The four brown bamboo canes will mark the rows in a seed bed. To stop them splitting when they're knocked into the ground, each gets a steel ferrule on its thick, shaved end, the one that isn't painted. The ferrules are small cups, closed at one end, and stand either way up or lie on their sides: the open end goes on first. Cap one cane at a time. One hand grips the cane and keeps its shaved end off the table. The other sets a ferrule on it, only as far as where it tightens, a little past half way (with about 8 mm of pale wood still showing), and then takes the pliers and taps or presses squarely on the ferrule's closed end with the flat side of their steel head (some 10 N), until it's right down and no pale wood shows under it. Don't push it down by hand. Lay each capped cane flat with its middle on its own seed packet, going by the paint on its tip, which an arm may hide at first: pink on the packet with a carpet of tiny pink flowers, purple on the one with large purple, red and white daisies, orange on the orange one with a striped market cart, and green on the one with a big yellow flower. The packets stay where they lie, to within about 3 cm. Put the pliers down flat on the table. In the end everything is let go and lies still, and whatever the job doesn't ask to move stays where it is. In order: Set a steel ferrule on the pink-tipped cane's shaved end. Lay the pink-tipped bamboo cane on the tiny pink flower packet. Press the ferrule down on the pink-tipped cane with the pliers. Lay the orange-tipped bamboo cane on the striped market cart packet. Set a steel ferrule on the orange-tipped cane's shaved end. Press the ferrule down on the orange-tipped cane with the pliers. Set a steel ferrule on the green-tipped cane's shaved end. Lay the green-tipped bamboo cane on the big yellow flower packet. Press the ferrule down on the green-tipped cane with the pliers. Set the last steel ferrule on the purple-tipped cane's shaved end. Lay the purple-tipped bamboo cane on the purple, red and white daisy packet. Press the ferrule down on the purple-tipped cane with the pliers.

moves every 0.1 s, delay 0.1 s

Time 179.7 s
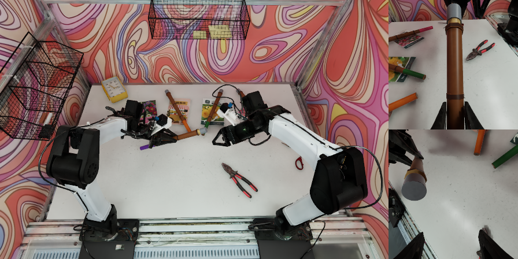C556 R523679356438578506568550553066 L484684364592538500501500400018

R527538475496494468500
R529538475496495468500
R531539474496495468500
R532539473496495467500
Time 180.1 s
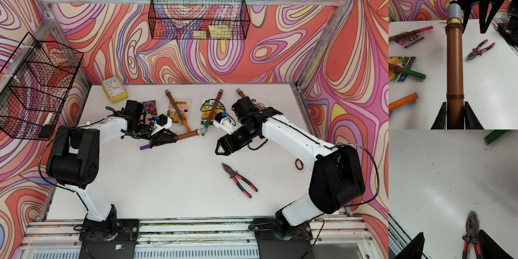C556 R527687351459591505574530560066 L484684364592538501501500400018

R534541471495495467500
R529532476495497474500
R528531480495498477500
R525529483496499480500
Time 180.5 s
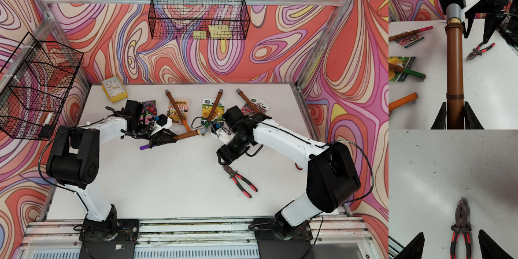C556 R532694347479598504576514564066 L484684364592538501501500400018

R522530483495499481500
R520527483495499484500
R517523488497500487500
R516520489497501489500
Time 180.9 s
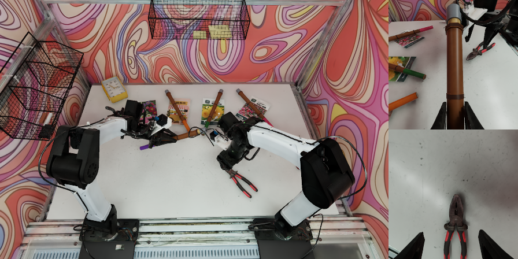C556 R534701345490599502575506566066 L484684364592538501501500400018

R514519490497501490500
R513518490497501491500
R513518489497501491500
R513518489496502492500
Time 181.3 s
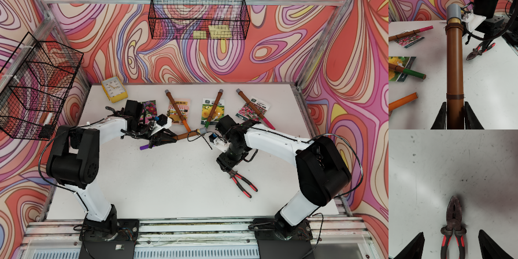C556 R535704345493600503574503567066 L484684364592538501501500400018

R513515489496502492500
R513512489496502493500
R513509488496502493500
R513508488496502493500
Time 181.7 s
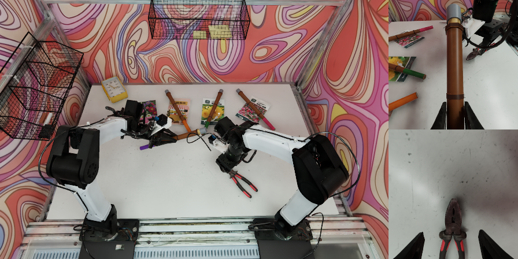C556 R535706345494600503574502567066 L484684364592538501501500400018

R513508487496502493500
R513508487496502494500
R512507488496502494500
R509504491497502496500
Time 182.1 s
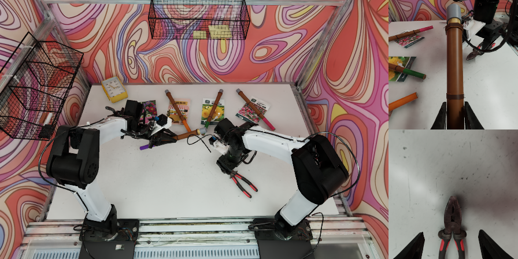C556 R537707343498600502575501566066 L484684364592538501501500400018

R505502495498501497500
R503501497
R501501498
hold
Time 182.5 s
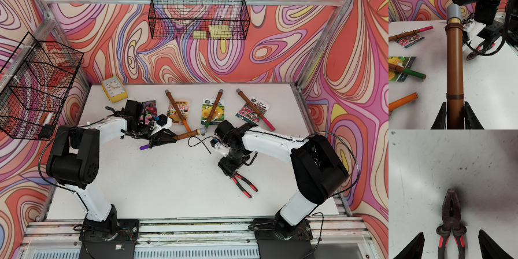C556 R538708342500600500576500566066 L484684364592538501501500400018

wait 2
R499505501500502501500
R498510502500503501500
R498513503500504501500
R497510505501504502500
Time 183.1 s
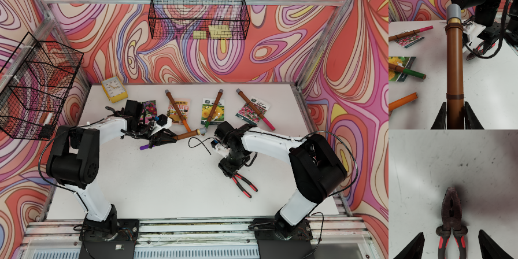C556 R539710341502600498577500564066 L484684364592538501501500400018

R496507506502503502500
R496506506503502503500
R496508506502501502500
R496510505
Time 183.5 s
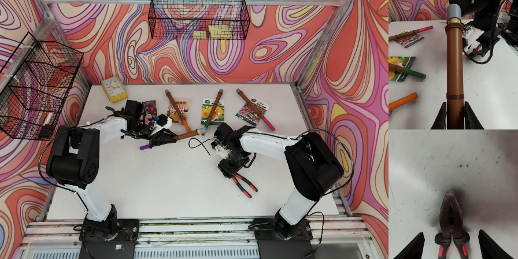C556 R539713341502600498578500563066 L484684364592538501501500400018

R496508506502501502500
R496505505502501503500
R496502505502501503500
R496500505502500502500
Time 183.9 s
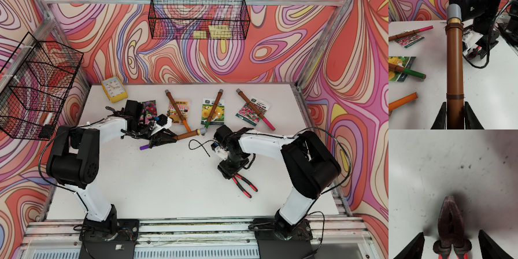C556 R539715341502600498578500563066 L484684364592538501501500400018

R497500505
R497500505
R497500504
R497500504
R498500503
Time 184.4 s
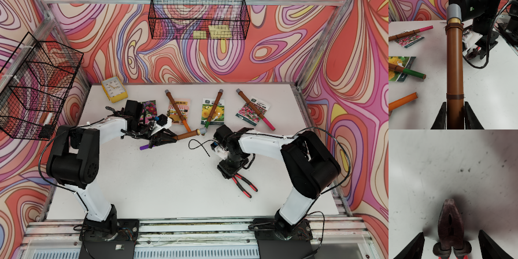C556 R538715342501600499578500563066 L484684364592538501501500400018

R499499502
hold
hold
hold
R500500500500500500460
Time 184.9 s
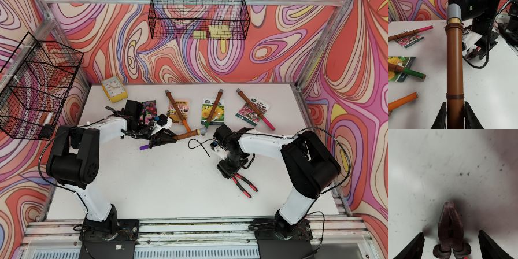C556 R538715343501600500578500563066 L484684364592538500501500400018

R500500500500500500460
R500500500500500501460
R500500500500500501473
R500500500500500500476
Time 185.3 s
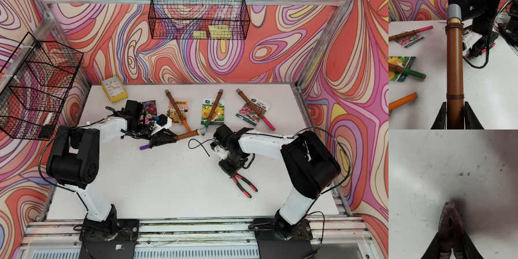C556 R538715343501600500578500563025 L484684364592538500501500400018

R499500500500500500476
R499500500500500500476
R500490500
R500481500
R500468500
R500456500501500501490
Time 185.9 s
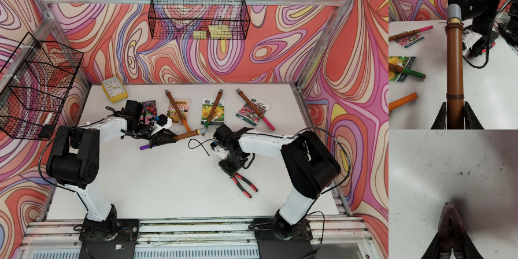C556 R538713342501600499578500563025 L484684364592538500501500400018

R498449503501500506490
R498447502500500511490
R497456503498499516490
R494464503498497520490
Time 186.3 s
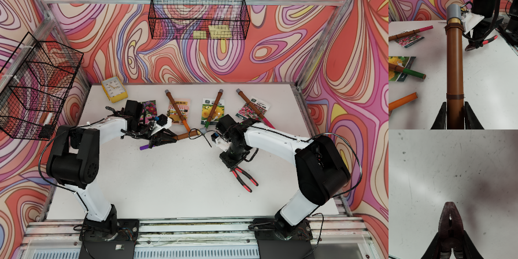C556 R536700346492600501579505561025 L484684364592538500501500400018

R490469504498496524490
R486470505499495526490
R483468508500495528490
R480466510502495530490
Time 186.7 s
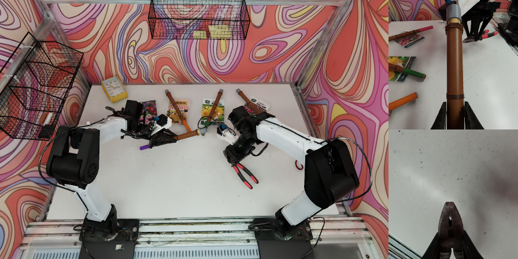C556 R536696347473596497576524560025 L484684364592538500501500400018

R478463512503495531490
R477460514504495532490
R475455515505495532490
R473453516505495533490
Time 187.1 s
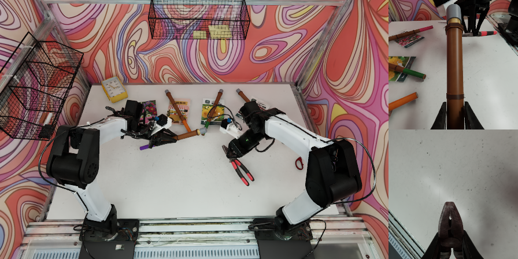C556 R533690351450587495568542560025 L484684364592538500501500400018

R472451517504495533490
R472450517503495533490
R472448517502495533490
R472447516502495534490
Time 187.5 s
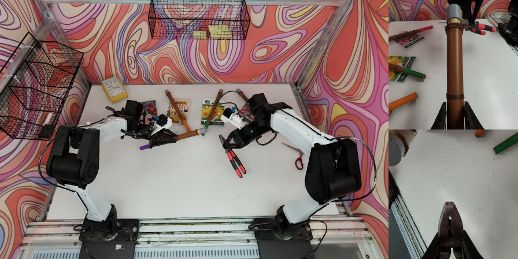C556 R527679356430572496555557561025 L484684364592538500501500400018

R470454513502496530490
R470462510502496525490
R472469507501497521490
R475472506501497517490
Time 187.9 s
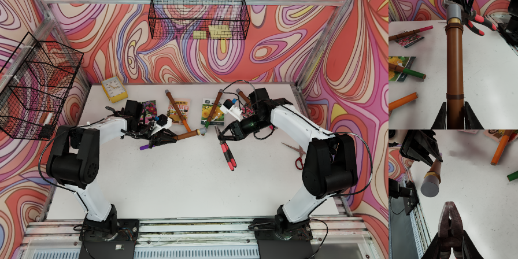C556 R521673360418557495542566562025 L484684364592538500501500400018

R478477504501497514490
R480481503501498512490
R482483502501498510490
R482486500500498509490
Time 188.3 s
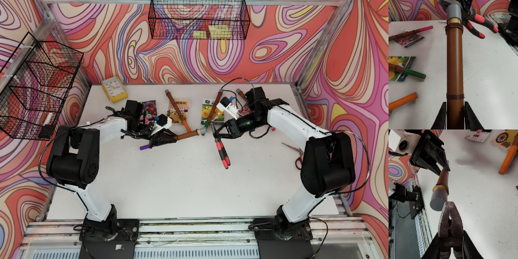C556 R517671361415553495538568563025 L484684364592538500501500400018

R483489499499498508490
R485490498499498508490
R488490498499498508490
R491489498499498507490
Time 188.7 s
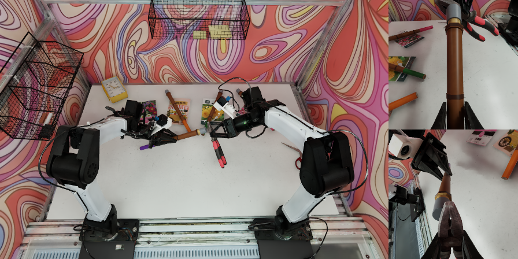C556 R514671361415552495538568562025 L484684364592538500501500400018

R492488497500497507490
R492488497500497507490
R492488497500497507490
R493489497500497506490
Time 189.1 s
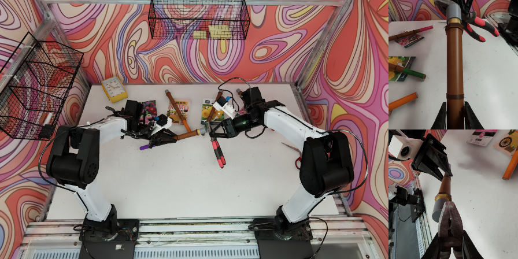C556 R513671361414550495536569563025 L484684364592538500501500400018

R495491498500498505490
R497493499500499503490
R498495500
R499497500
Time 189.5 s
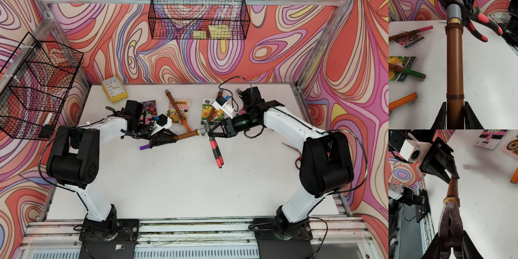C556 R512669360412547493532571562025 L484684364592538500501500400018

R500498501
R501498501
R501498501
R501498501
R501498501
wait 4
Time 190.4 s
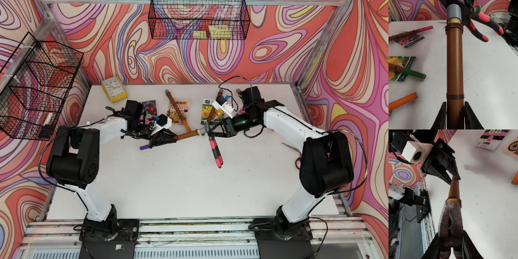C556 R512668361412546493532571563025 L484684364592538500501500400018

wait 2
R500501500
R500503500
R499503500
R498504501
R496505501
R495506501
R494507500
R494508500
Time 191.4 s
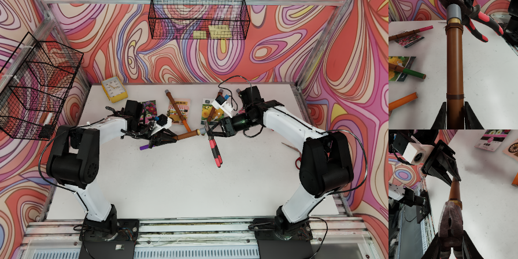C556 R511668361411546493532571563025 L484684364592538500501500400018

R494509499 L501498499
R494511499 L502496497500501498490
R495511498 L503496497
R495511498 L503496497
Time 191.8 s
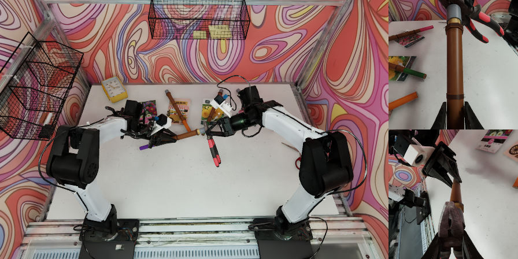C556 R510668361411546494532570563025 L484684364592538501501500400018

R496510497 L503496497
R497511497 L502496497
R497510497 L503496497
R497510497 L503496497
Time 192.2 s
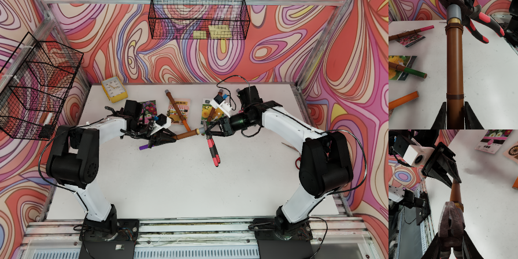C556 R510668362411545494532570563025 L484684364592538501502499400018

R497510496 L503496497
R498508497 L503495498
R498507497 L503494499501502498490
R498505498 L504493500502502497490
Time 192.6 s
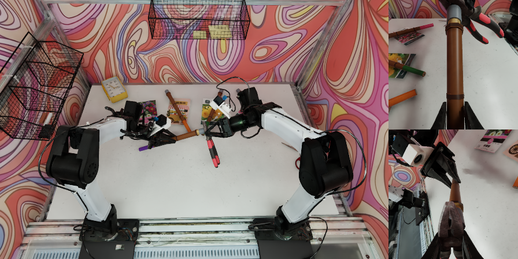C556 R509669361411546494532570563025 L483685364592539501502498400018

R499504498 L504493500502502497490
R499504499 L504493501503502497490
R499504498 L504493501503502497490
R500503499 L503494501503501498490
R502503499500501499490 L502495503503501499490
R499504498 L504493501503502498490
R497504498 L506491499503503496490
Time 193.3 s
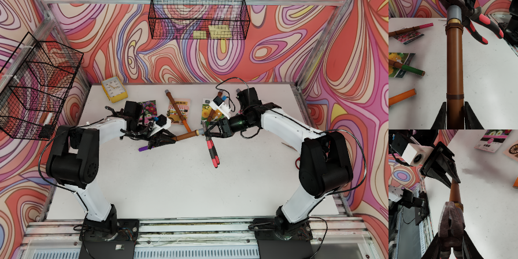C556 R509670361411546495532570564025 L483685364592540501502497400018

R495503496499499498490 L508488497502504494490
R493504495 L510486495502505493490
R493503495499498499490 L511485495502505492490
R492504495498497499490 L512482494503506491490
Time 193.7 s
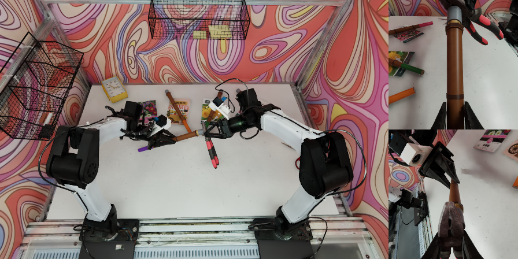C556 R509670361411546495533570564025 L483685363592540501502496400018

R491505494498497500490 L514480494504507490490
R490506493498496500490 L516477493504508489490
R490506493497496500490 L516477493504508488490
R490505493497496500490 L515477493504508489490
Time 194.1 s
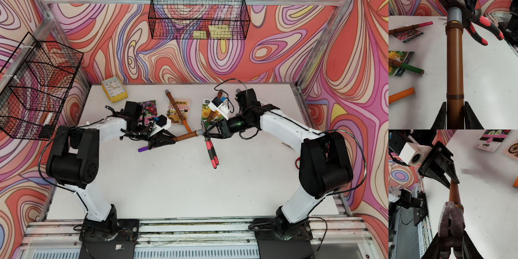C556 R508670361412547495533569564025 L483685363592540501502496400018

R491505494497496500490 L515477493505508489490
R491505494497496500490 L515477493504508489490
R492505495497497500490 L515477495505507489490
R492504495497497500490 L515477495505507489490
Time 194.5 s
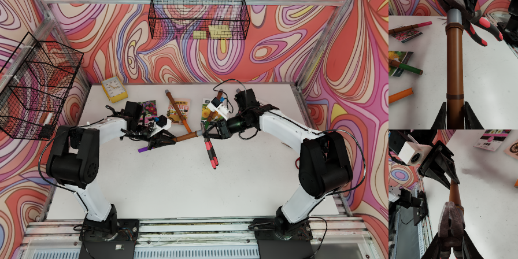C556 R508671361412547494533569564025 L483685363592540500502495400018

R492504495497497500490 L515477495505507489490
R492504495498497500490 L515477495505507489490
R492505495497497500490 L515477495505507489490
R498502498498499500490 L510483499505505492490
R503499500499501500490 L505489503504502495490
R507497501 L503492504505501497490
R511496501 L501494506505500499490
R519491501 L499494510504497499490
R528487501 L496495514503494500490
R535486498500502495490 L489497522501489502490
R539485497502501492490 L483502526499484505490
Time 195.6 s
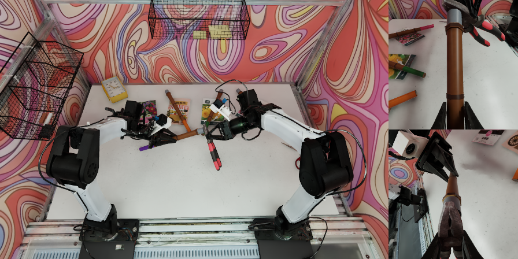C556 R513672360413550493536571561025 L484684365593538502504497400018

R533494491503501485490 L477505532497478508490
R528502486503500480490 L471508537496473511490
R525510484503501476490 L469509542495470512490
R523515484503501474490 L467510545496469513490
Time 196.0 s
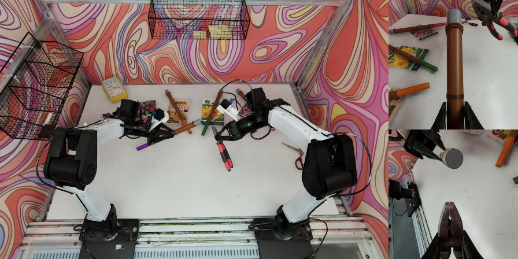C556 R521674357423563494547563562025 L480684372590541516521492402018

R522519485503502473490 L466511546495468513490
R524522485502502472490 L464511547495467513490
R525524486501503471490 L463510548496467513490
R527524487501505470490 L462508549497466514490
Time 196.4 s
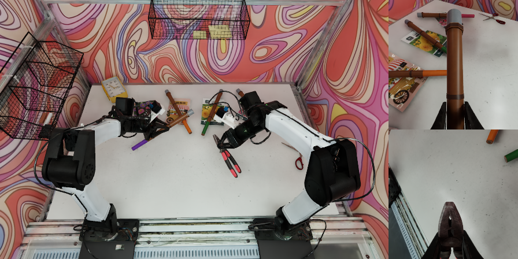C556 R524682352441581495559547565025 L473687382581550532544486411018

R528524487501505470490 L461507551497466514490
R529523487501506470490 L459505554498465514490
R530522488501506470490 L458506555498465513490
R531521488502506470490 L456509555497464514490
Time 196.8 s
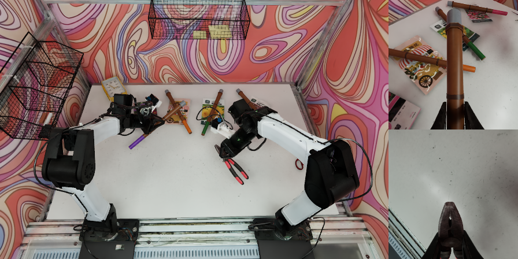C556 R528691347465594497570528566025 L467687392567558547565486425018

R531525489502506470490 L454511553496464514490
R532530489501506470490 L453510552496463514490
R529535493501506475490 L453510549496464514490
R525540498501506480490 L452510547495464514490
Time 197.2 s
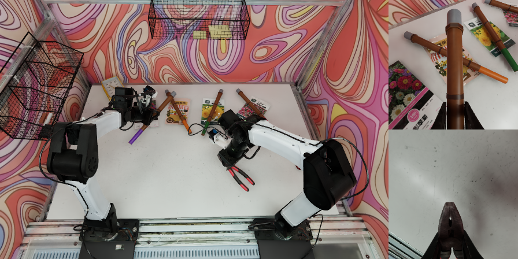C556 R532700342489599498575510566025 L460689404548565558583487445018

R521537503501505487490 L451512546495463514490
R515532508502504491490 L451513544495463514490
R511524510503503495490 L452520540495465514490
R510518509503503496490 L455526535496468514490
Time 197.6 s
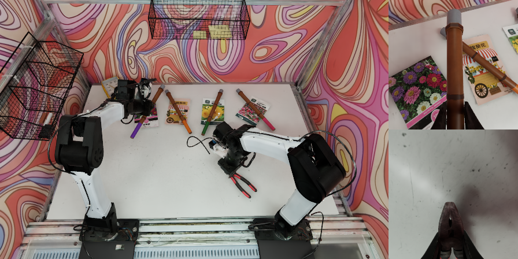C556 R535711341497600498577504564025 L452692416528572563595490469018

R510511507502502496490 L461523525497474512490
R511506506501502496490 L466524517499480511490
R511503505501502495490 L471520514501484510490
R511503505501502495490 L474517515503487510490
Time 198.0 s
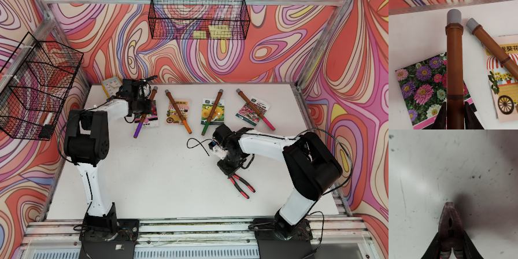C556 R535713341496600499577504563025 L447701419516578561598493483018

R511503505501502496490 L476515515504488509490
R511503505501501496490 L477513515505489509490
R510503504501501496490 L478510514505490509490
R509503503500501496490 L478510512505491509490
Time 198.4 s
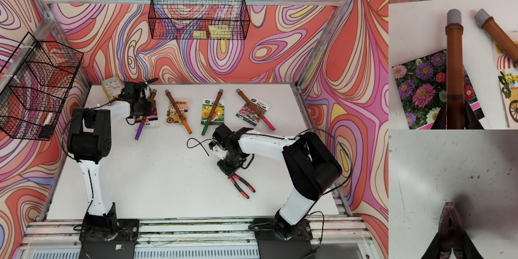C556 R535714342497600499578503563025 L446705420514578561599493486018

R509502503500500496490 L478511510504491509490
R508501502501500497490 L479512509504491508490
R506499501 L478514508504491508490
R501498498 L478512508503491508490
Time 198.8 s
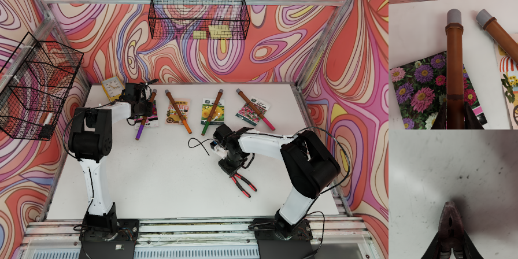C556 R537715343500600500579500562025 L446707421514577562599493486018

R500497497 L478510508503491509490
R500497497 L478506508504491509490
R500497497 L478504509504491509490
R500498497 L478504508504491509490
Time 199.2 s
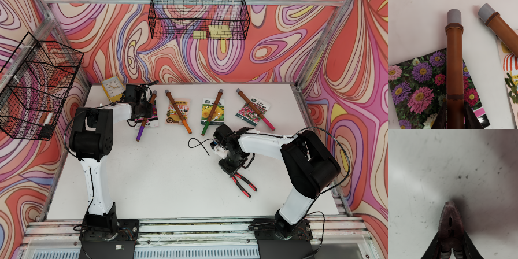C556 R538715343500600500578500562025 L446708421514577562599493486018

R499498498 L479504508503491509490
R498498498 L480504506503492508490
R498498498 L483504504502493507490
R498498498 L486502503501495505490
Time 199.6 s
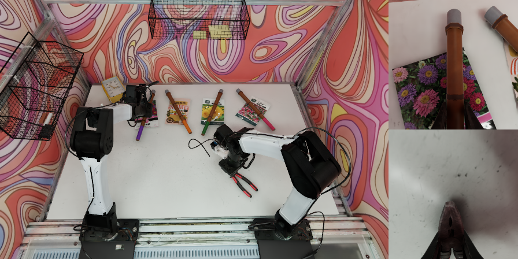C556 R538715343501600501578499563025 L444709422509577564599498489018

R498498499 L490500502501496504490
R498498499 L493499502501498502490
R498499500 L497499501
hold
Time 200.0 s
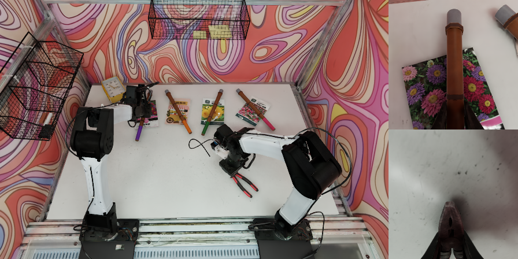C556 R538714343501600500578499563025 L442709423504576565600501492018

hold
hold
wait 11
R499499501500500500520 L500499500500500500519
R500499501500500500520 L500499500500500500519
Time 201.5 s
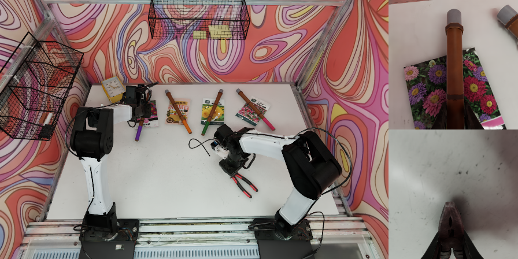C556 R538714343500600500578500562026 L442710423504576565600501493019

R500499501500500500518 L500498500500500500517
R501500499 L500499498
R501495498 L500494497
R501489498 L500488497
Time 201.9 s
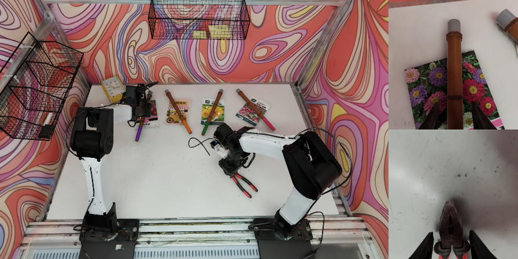C556 R538713343500600500578500562044 L442709423504575566600501493036

R501480499 L500479497
R501475500 L500469497
R502472498 L501459499
R503471496 L501454499
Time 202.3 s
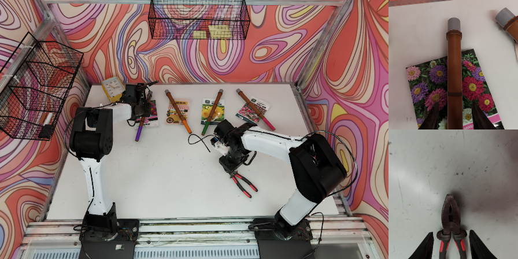C556 R537706344499600502578500562044 L442705423504576565600501493036

R504474494497500498500 L501458498
R504477494497500498500 L500466495
R504487494497500498500 L500478494497500501500
R504495494497500498500 L500487493496500501500
